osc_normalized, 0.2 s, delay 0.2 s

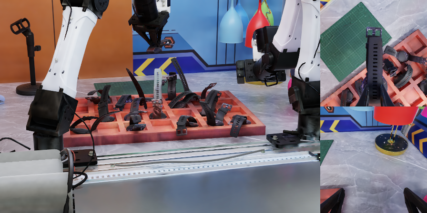R 374 -317 82, 91 -15 -40, -14 -99 4, 96. L 405 -12 187, 35 -28 -89, -65 -76 -2, 19. Camera -1071 299 471, 93 -21 -30, -22 -98 0

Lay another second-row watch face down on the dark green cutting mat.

[0.000, 0.000, 0.000, 0.000, 0.000, 0.000, -1.00, 0.139, 0.029, -0.110, -0.014, -0.010, -0.003, 0.70]
